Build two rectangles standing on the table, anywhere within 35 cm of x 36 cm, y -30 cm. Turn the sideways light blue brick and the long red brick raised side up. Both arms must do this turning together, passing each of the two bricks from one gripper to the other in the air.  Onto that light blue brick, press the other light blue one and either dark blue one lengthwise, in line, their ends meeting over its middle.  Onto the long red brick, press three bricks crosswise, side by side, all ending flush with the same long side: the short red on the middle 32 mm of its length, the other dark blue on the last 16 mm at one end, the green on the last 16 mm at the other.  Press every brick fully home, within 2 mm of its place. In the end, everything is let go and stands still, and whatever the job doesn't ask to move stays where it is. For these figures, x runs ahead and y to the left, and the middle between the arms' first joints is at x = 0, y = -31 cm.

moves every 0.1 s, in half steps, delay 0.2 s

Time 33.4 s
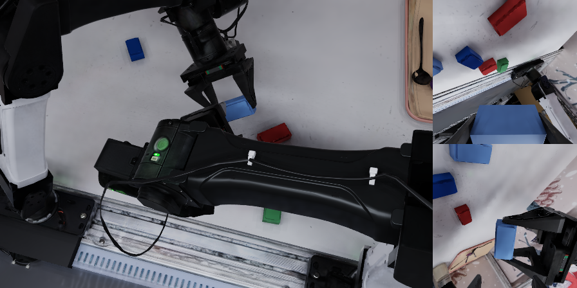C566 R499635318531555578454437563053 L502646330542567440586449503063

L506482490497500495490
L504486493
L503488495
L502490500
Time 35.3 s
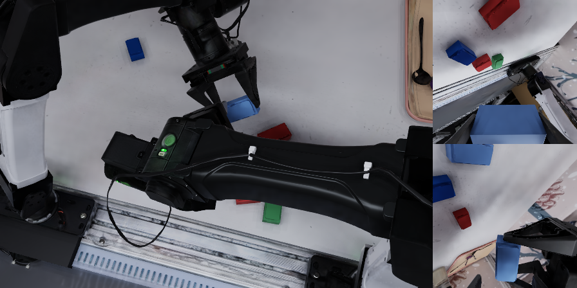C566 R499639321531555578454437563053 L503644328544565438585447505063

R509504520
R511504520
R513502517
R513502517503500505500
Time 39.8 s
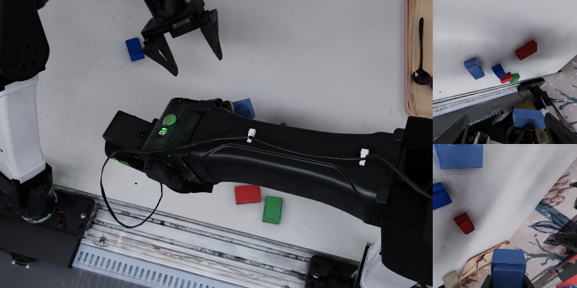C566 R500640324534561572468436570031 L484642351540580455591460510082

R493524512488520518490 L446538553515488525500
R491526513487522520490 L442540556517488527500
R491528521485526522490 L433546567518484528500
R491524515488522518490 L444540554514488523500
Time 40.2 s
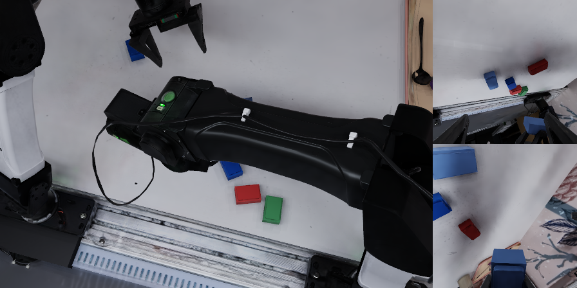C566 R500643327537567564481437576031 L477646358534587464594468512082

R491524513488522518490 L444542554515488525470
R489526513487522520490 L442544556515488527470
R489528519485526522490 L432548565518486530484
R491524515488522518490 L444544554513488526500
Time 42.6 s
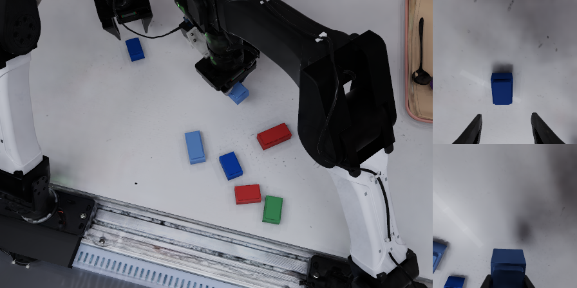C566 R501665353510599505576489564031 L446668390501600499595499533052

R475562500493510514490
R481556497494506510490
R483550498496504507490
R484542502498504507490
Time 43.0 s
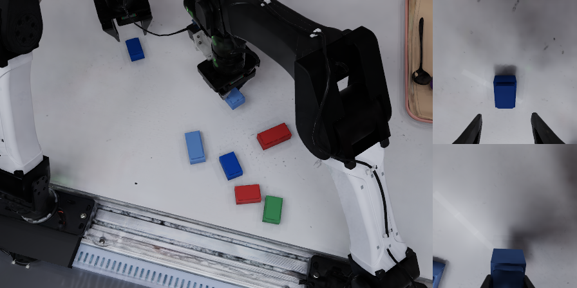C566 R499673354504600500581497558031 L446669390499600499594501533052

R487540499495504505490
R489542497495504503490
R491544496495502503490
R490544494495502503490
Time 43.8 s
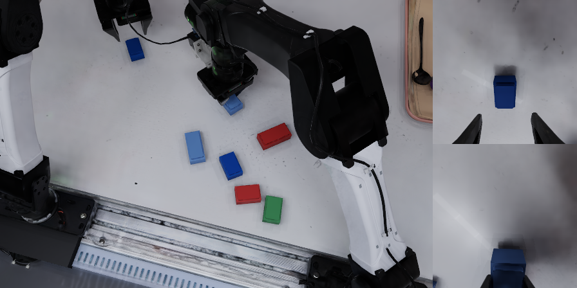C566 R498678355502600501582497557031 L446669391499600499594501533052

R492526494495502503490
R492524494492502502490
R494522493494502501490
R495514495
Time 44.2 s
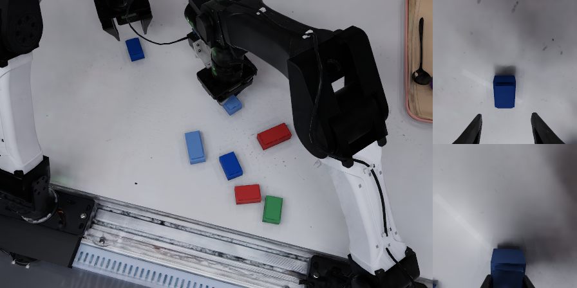C566 R498679355502600501582498557031 L446669391499600499594501533052

R495512495
R497512495
R497512495
R499510494
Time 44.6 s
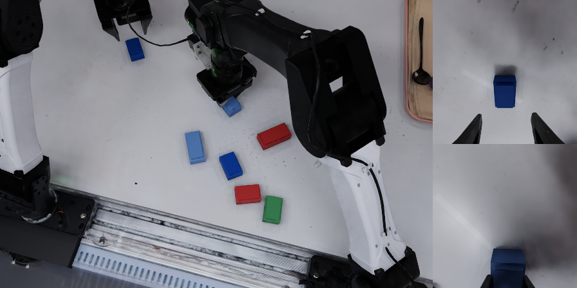C566 R498680355502600500582499557031 L446669391499600499594501533052

R499510496
R499510496
R499510496
R499510496
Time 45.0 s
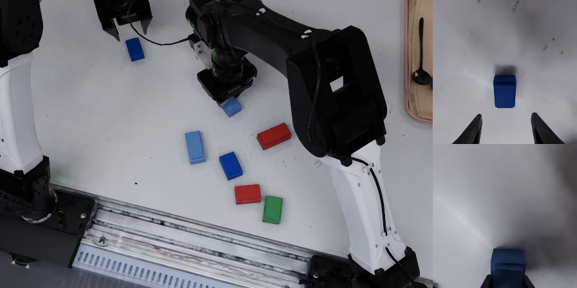C566 R498680355501600500583499556031 L446669391500600499594501533052

R499510496
R499510496
R499510496
R500504498
R500496500500500500490
R500498500500500500518
R500498500500500500518
R500496502502498500513
R501484504
R500476508506498500500
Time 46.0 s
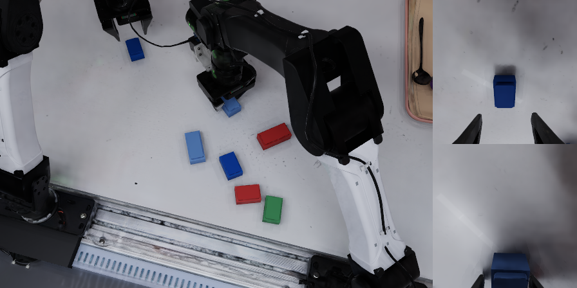C566 R498682354501600497583501555047 L446669391500600499594501533052

R500476508506498500500
R500444508506498500500
R500410508506498500500
R505376488506504500513
R508354469509510502513
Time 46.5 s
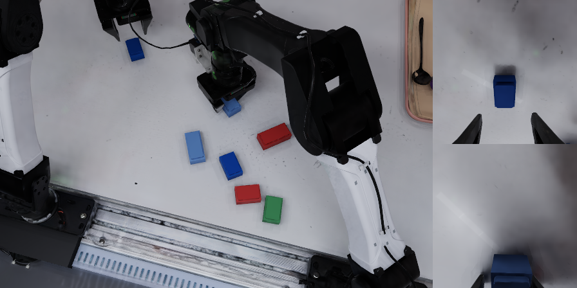C566 R498682354501600496583501555047 L446669391500600499594501533052

R518374435506516500507
R520396416506520500500
R523426405506524500500
R516452436506518500500
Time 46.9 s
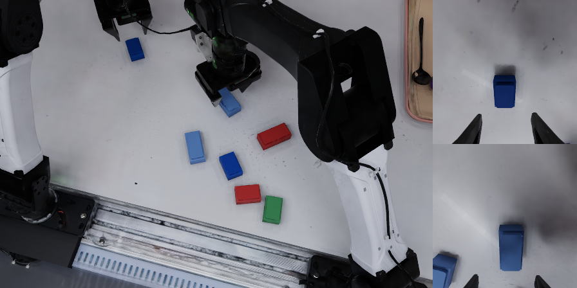C566 R498671351501600497586501552059 L446669391500600499594501533052

R513458445509520502500
R511458446514522505500
R516454426513526503500
R507450449514520505500
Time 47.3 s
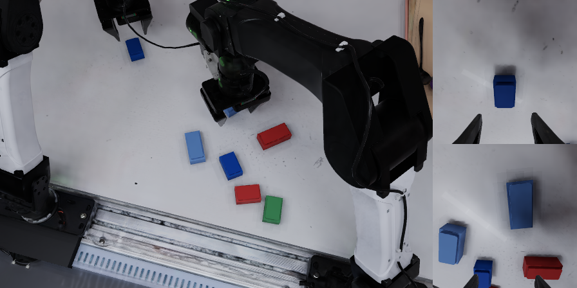C566 R502667336503600493591500542059 L446669391500600499594501533052

R503450456516522506500
R509458448514524507500
R520464425511526503500
R511460446512520505500
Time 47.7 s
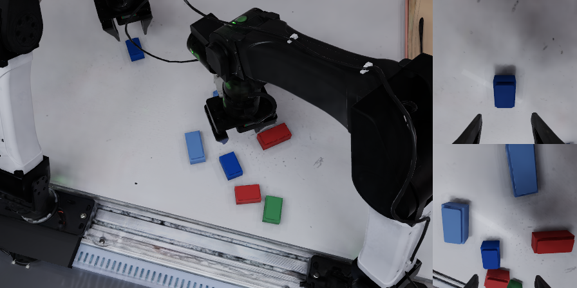C566 R504664326503600494594499534059 L446669391500600499594501533052

R507460455514520507500
R508468459512520505500
R514474449509520504500
R511472454511518503500
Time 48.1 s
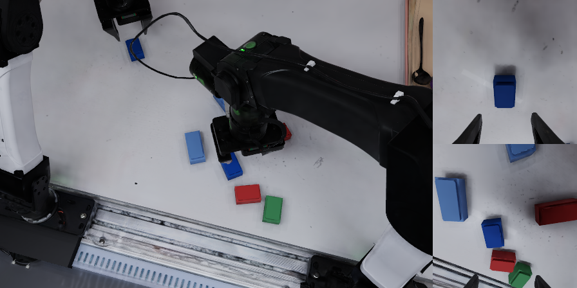C566 R506663314503600494597499522059 L446669391500600499594501533052

R509472465512516505500
R506472482512512505500
R504482493511508503500
R502490500509506504500
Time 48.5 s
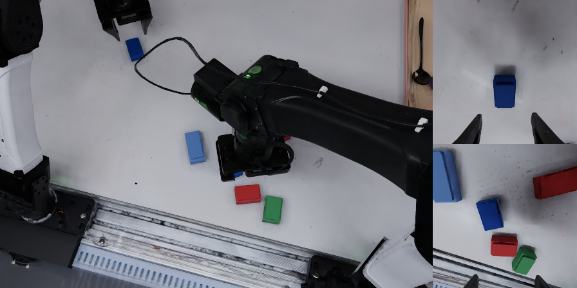C566 R508662305503600494599498514059 L446669391500600499594501533052

R503496497509502504500
R503496497509502504500
R502494500512500505500
R500492500512500505500
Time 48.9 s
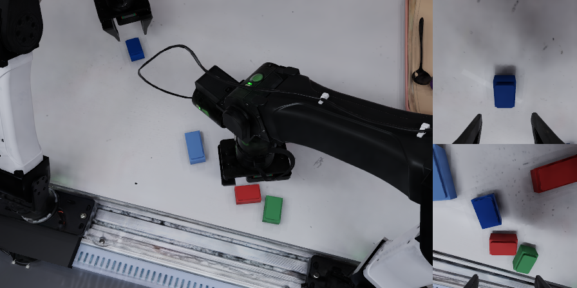C566 R509664304503600494599497511059 L446669391500600499594501533052

R499490502512500505500
R497482505512500505500
R498478507512500505500
R500478506512498505500
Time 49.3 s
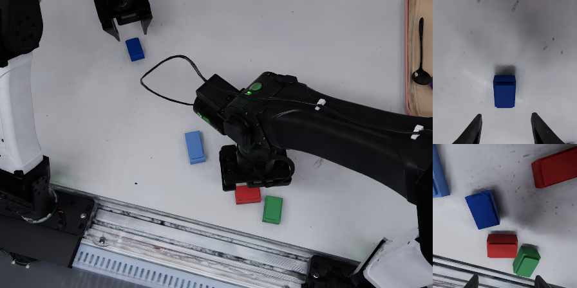C566 R509667303504600494599497510059 L446669391500600499594501533052

R500478506512498505500
R501478506512498505500
R501478506509498504500
R503488505506498500500
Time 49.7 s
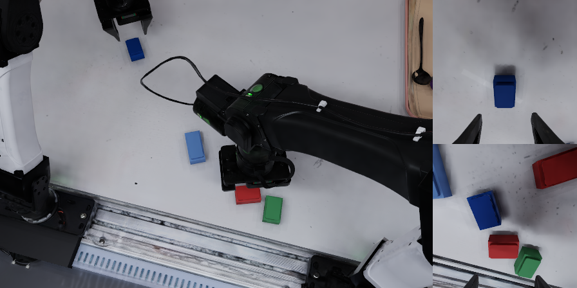C566 R509666303502600495600499510059 L446669391500600499594501533052

R505498503
hold
hold
hold
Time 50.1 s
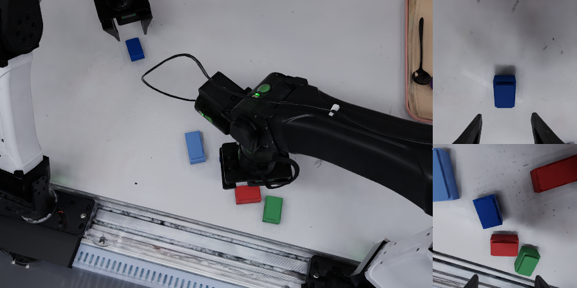C566 R509664303500600499600500510059 L446669391500600499594501533052

hold
hold
R498524500500500498495
R496546501500500498495
R494564501
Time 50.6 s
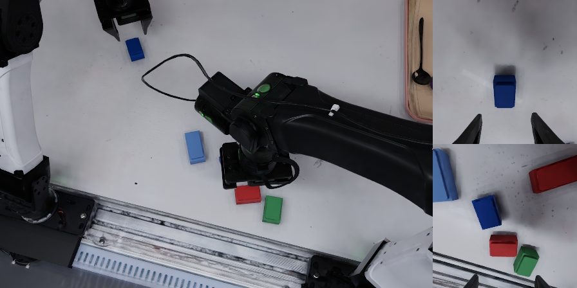C566 R509664304501600499600499510059 L446669391500600499594501533052

R491570504
R488558509
R485546512503502505500
R487538512503502505500
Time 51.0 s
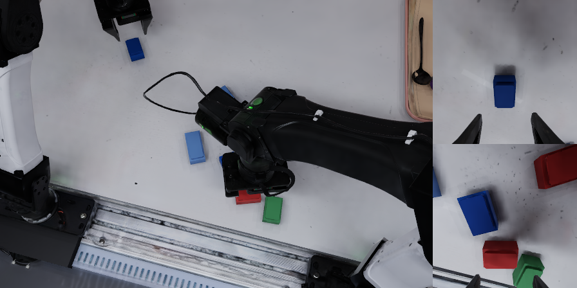C566 R510671302503600497599497511056 L446669391500600499594501533052

R488538509
R491536506
R493532506
R493522506
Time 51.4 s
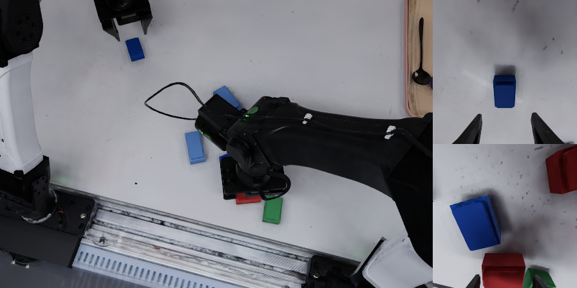C566 R509678303502600498599498511056 L446669391500600499594501533052

R495516505
R497512505
R499510502
R500510502
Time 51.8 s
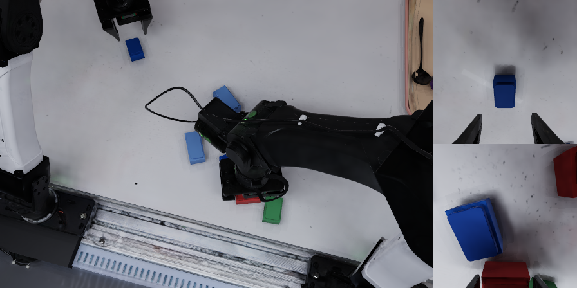C566 R508680303501600499599499511055 L446669391500600499594501533052

R500510500
R500510500
R500506500
R500502500500502500478
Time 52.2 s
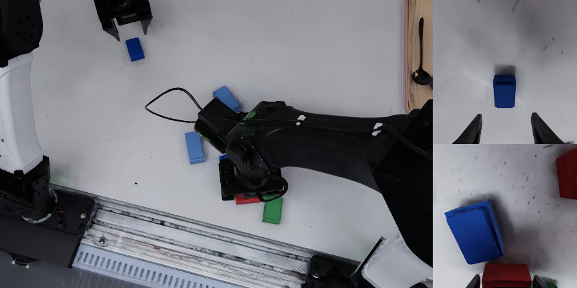C566 R508681304501600499599499511055 L446669391500600499594501533052

R500500500500500500478
R500500500500500500487
R500500500500500500487
R500500500500500500487
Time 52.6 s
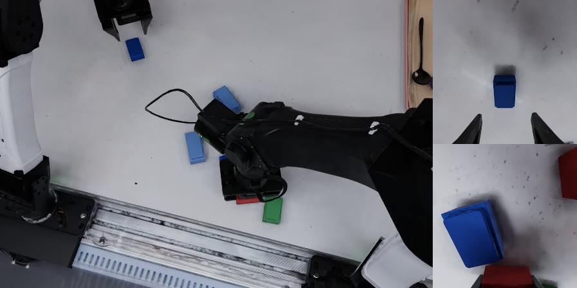C566 R508681304501600499599499511047 L446669391500600499594501533052

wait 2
R500466500
R500434500
R502400508500510502490
R501376520503518505490
R509398529503534505490
R524430529499544502490
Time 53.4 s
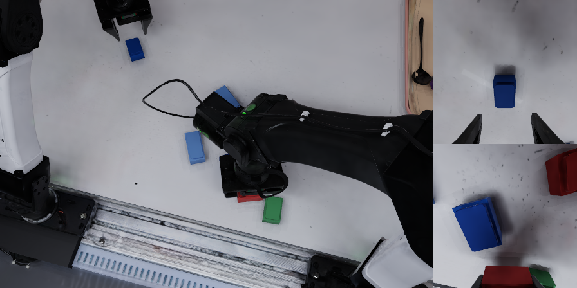C566 R508677303503600498599497510047 L446669391500600499594501533052

R532464529496552499490
R527474532498554500490
R518478539501556504490
R515482542501556506490
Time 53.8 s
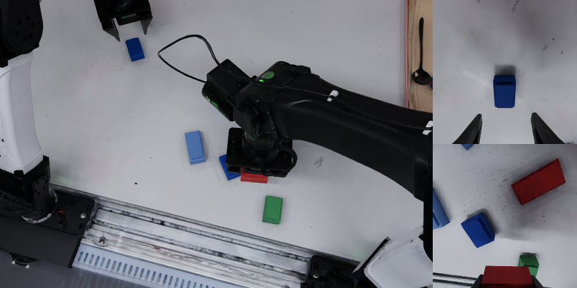C566 R511665310501600500599499487047 L446669391500600499594501533052

R513486544501558504490
R514486546501558506490
R512486546503558505490
R512486548503558505490
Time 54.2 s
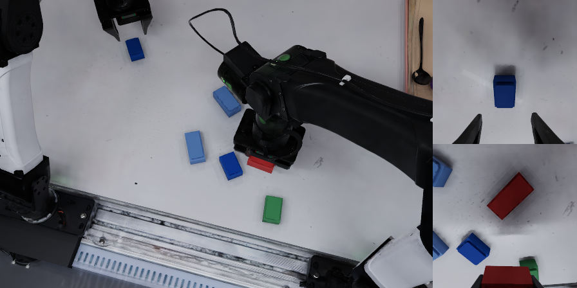C566 R515664316500600500592500460047 L446669391500600499594501533052

R511486551503558505490
R512486553505558505490
R513488552505558505490
R513488552505558505490
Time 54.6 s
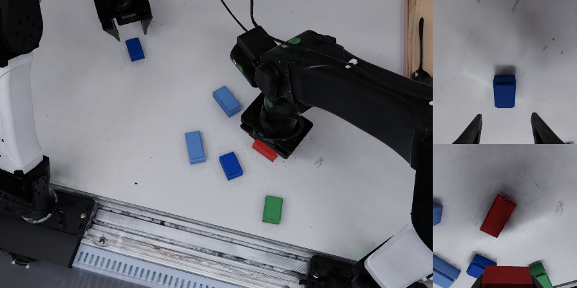C566 R518664322500600500576500435047 L446669391500600499594501533052

R513500550505552505490
R513508544505544505490
R511512536505536505490
R506508530505526505490
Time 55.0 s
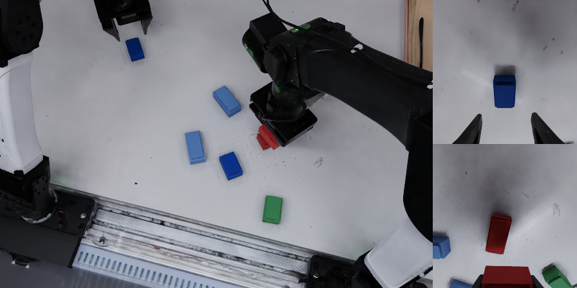C566 R521665328499600501556501417047 L446669391500600499594501533052

R504510522505516503490
R503514514502510501490
R504516507
R507518504
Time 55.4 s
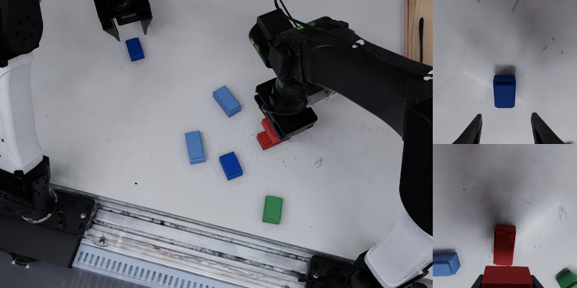C566 R522667332498600504546504411047 L446669391500600499594501533052

R507518504
R508518506
R505512505
R503506505
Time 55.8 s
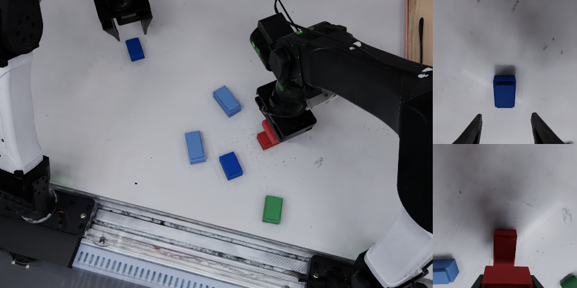C566 R523669333498600504544504410047 L446669391500600499594501533052

R503502503
hold
hold
hold
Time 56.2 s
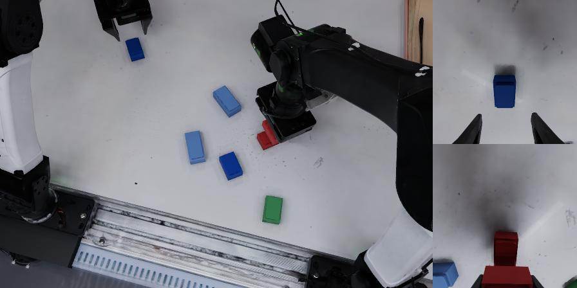C566 R523671333498600504543505410047 L446669391500600499594501533052

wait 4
R504506499
R506510499498500499490
R508514498495500497490
R506514500
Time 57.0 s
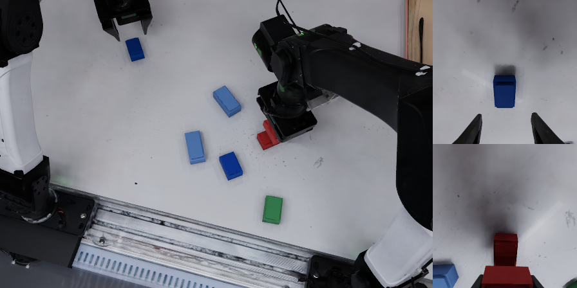C566 R524671333498600504542504410047 L446669391500600499594501533052

R502508501
hold
hold
hold
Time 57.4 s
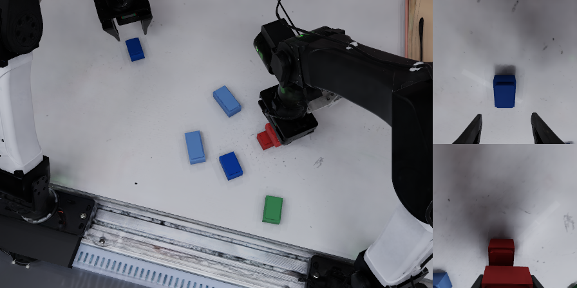C566 R525674333499600501542502409047 L446669391500600499594501533052

R500502502500498498490
R500504500
hold
hold
hold
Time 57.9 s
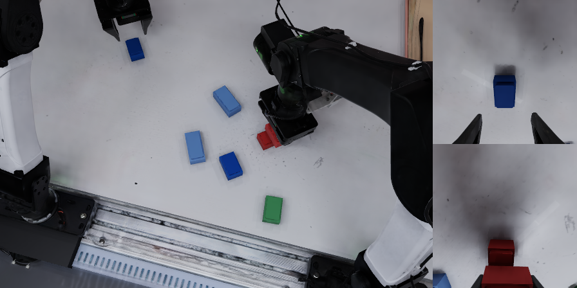C566 R525674333500600501542501409047 L446669391500600499594501533052

hold
R500506500498500499490
R501512498495500497490
R501516498495500497490
R501514498495500497490
R503520495493500496490
R502524493491500496490
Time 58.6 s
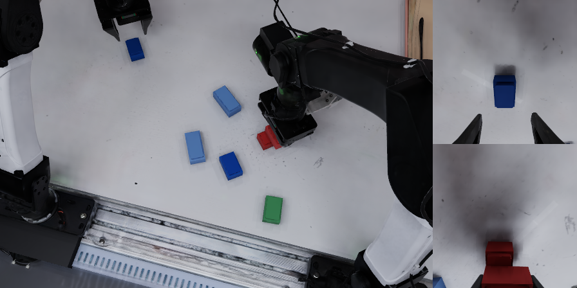C566 R525675332500600499542499409047 L446669391500600499594501533052

R504526493491500496490
R504526493493500496490
R504526493493500496490
R504526493493500496490
R504526493493500496490
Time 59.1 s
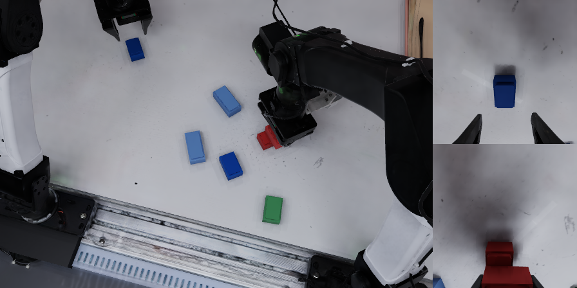C566 R525675332501600498543498410047 L446669391500600499594501533052

R504526493493500496490
R504526493493500496490
R504526493493500496490
R504526493493500496490
R504526493493500496490
R504526493493500496490
R504526493493500496490
R504526493493500496490
R504526493493500496490
R503514497498500499490
R500500500500500500490
R500494502
R499490502502500501490
R499486504
R499482504507500502490
R497482505507500502490
R499482504505500503490
R499482504
R499484504
R499482504
R499482504
R499484504
R499486502
R500492502
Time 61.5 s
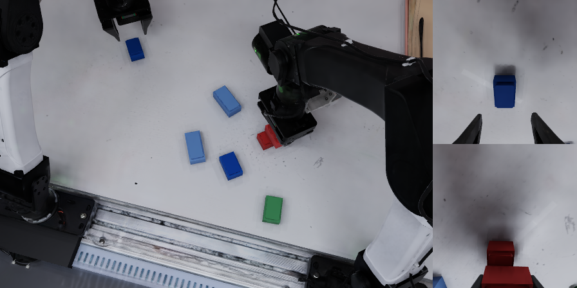C566 R525674333500600499543499410047 L446669391500600499594501533052

hold
hold
hold
hold
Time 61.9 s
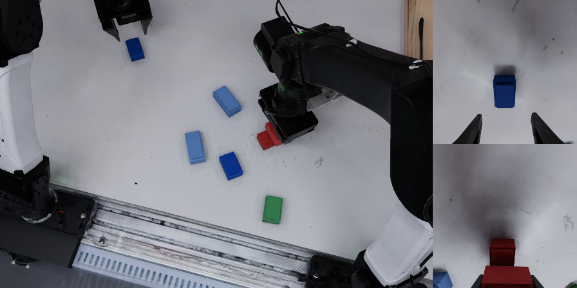C566 R525673333500600501543501410047 L446669391500600499594501533052

hold
R496502501
R496504501
R496504501
R496504501
R496504501
R496504501
R496504501
R496504501
R499504502
R499504502
hold
R500504498
hold
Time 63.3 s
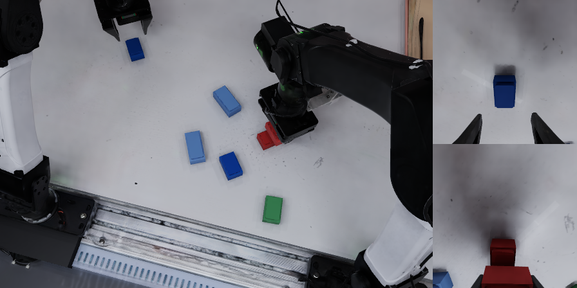C566 R525673333500600501543501410047 L446669391500600499594501533052

hold
R501504498
R501506496
R500508494497500497490
R500508494
R501508496
R501504496
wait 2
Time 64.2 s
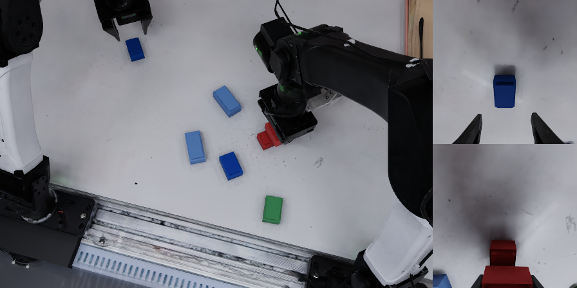C566 R525674333500600500543500410047 L446669391500600499594501533052

hold
R501502496
R501504496498500499490
R503504495
R503504497
R503502497
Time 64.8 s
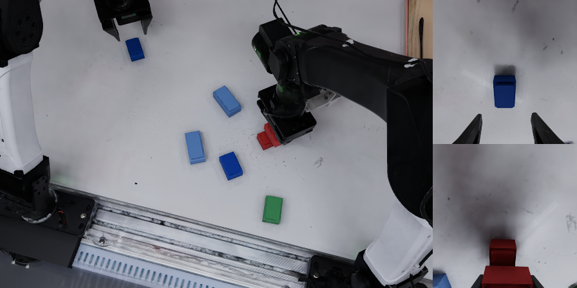C566 R524674333500600500543500410047 L446669391500600499594501533052

R503502497
R503502497
R503502497
R503502497
R503500497
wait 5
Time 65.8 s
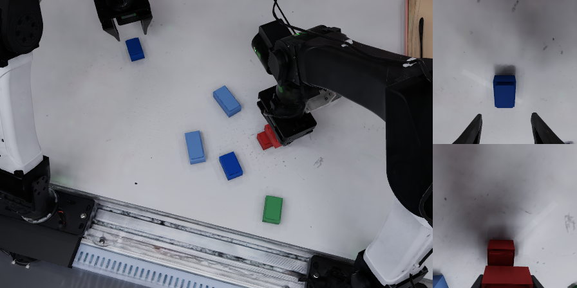C566 R524675333500600499543499410047 L446669391500600499594501533052

R501504498498500499490
R501510498
R501514496495500497490
R503516495495500497490
R503520495493500496490
R504526493491500496490
R504528493491500496490
R504528491493500496490
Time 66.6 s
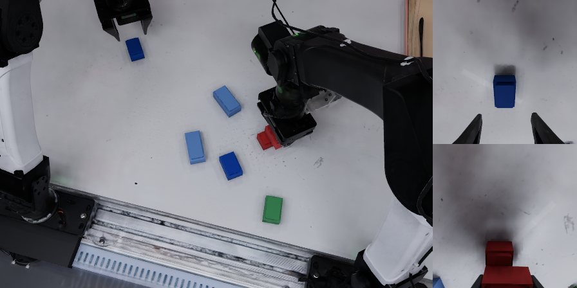C566 R525675332501600498543497410047 L446669391500600499594501533052

R504528491493500496490
R504528491493500496490
R504528493493500496490
R504528493493500496490
R504528491493500498490
R504528491493500498490
R504528491493500498490
R504528491493500498490
R504528491493500498490
R504528491493500498490
R504528491493500498490
R504528491493500498490
R501514496496500499490
R500500500500500500490
R500496500
R499492502502500501490
R499488502
R499484504507500502490
R499484504507500502490
R499484504507500502490
R499484504
R499484504
R497486505
R497490505
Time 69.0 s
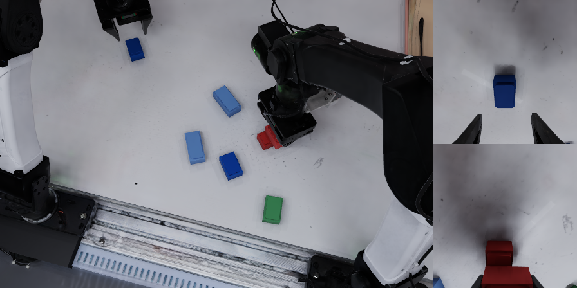C566 R525675332501600497543497410047 L446669391500600499594501533052

R499496502
hold
hold
R499504502
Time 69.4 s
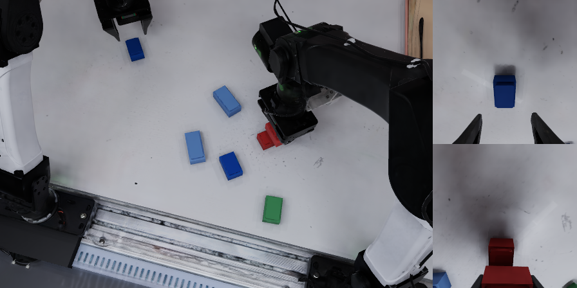C566 R525673333501600500543499410047 L446669391500600499594501533052

R499506502498500500490
R500506502
R500504500
R498504500
R498504500
R498504500
R498504500
R498504500
R498504500
R498504500
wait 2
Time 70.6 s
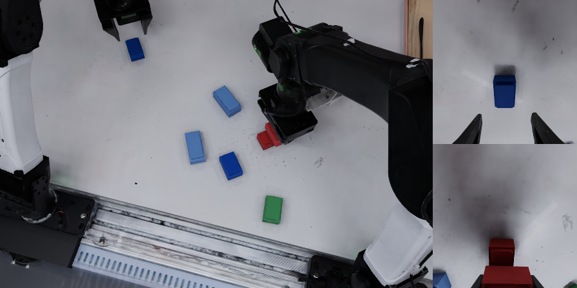C566 R525673333501600500543499410047 L446669391500600499594501533052

hold
hold
hold
hold
